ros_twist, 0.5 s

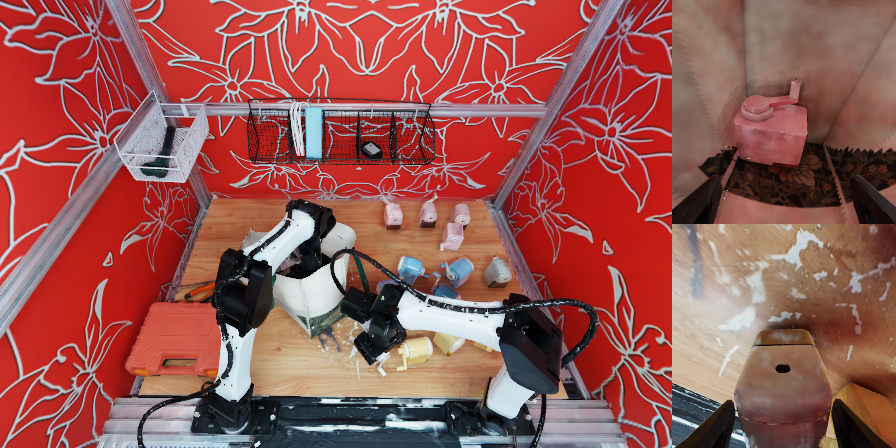R 147 -44 64, -1 -1 -100, 59 -81 1, 69. L 291 125 116, -30 -6 -95, 69 -70 -17, 91. Camera -135 67 880, 65 0 -76, 0 -100 0

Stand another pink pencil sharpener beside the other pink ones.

right_twist: {linear: {x: 0.000, y: 0.001, z: 0.082}, angular: {x: 0.00, y: 0.00, z: 0.00}}
right_gripper: {position: 0.070}
left_twist: {linear: {x: 0.000, y: 0.000, z: 0.000}, angular: {x: 0.00, y: 0.00, z: 0.00}}
left_gripper: {position: 0.091}
